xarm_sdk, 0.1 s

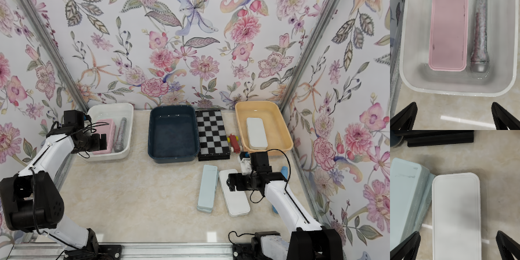R 255 -251 83, 42 25 -87, 15 -97 -20, 93. L 394 369 151, 47 8 -88, 16 -99 0, 92. Camera -138 -58 888, 64 -1 -77, -1 -100 1
right.set_servo_cartesian([255.0, -251.1, 82.8, -167.0, -26.6, 3.0])
right.set_gripper_position(846)
left.set_servo_cartesian([393.9, 368.5, 151.3, -180.0, -28.8, 9.3])
left.set_gripper_position(838)

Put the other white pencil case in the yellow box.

right.set_servo_cartesian([250.9, -246.5, 76.0, -166.6, -28.6, 2.9])
right.set_gripper_position(850)
left.set_servo_cartesian([394.0, 368.5, 151.5, -179.9, -28.7, 9.4])
left.set_gripper_position(849)
